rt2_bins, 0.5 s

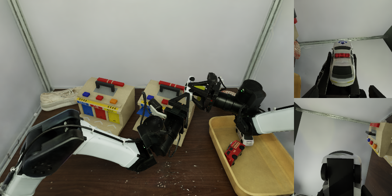R 363 -146 272, 40 91 11, 23 2 -97, 39. L 306 -122 261, 81 -54 25, -21 13 97, 65. Camera -177 16 669, 78 -1 -63, -1 -100 0

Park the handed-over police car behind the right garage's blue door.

0 128 128 128 128 128 128 255 137 122 131 126 129 128 65
